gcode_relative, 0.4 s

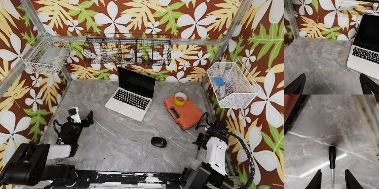R 195 -426 69, 25 -14 -96, -47 -88 1, 40. L 345 298 130, 99 0 -16, 2 -99 11, 94. Camera -88 -75 888, 61 1 -79, 3 -100 0

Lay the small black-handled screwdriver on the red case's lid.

T1 G91 G1 X-4.6 Y-2.2 Z-11.6 A-0.1 B-0.1 C-0.2 S40.4
